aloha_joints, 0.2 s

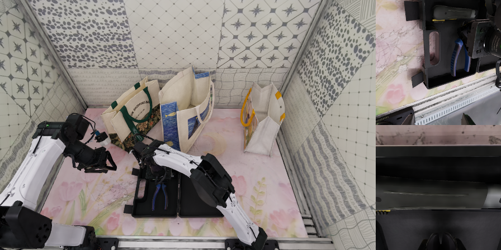R joints 55 131 110 -69 1 55, 258 57 40, 0 -1 -100, -1 -100 1, 23. L joints -1 81 82 -90 26 -1, 223 228 218, -1 -46 -89, 0 -89 46, 43. Camera -112 -74 885, 63 2 -77, 1 -100 -1
[-0.019, 1.417, 1.431, -1.575, 0.461, -0.019, 0.45, 0.966, 2.286, 1.924, -1.199, 0.024, 0.955, 0.24]

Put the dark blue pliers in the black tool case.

[-0.019, 1.417, 1.431, -1.575, 0.461, -0.019, 0.45, 0.965, 2.300, 1.879, -1.148, 0.017, 0.953, 0.00]
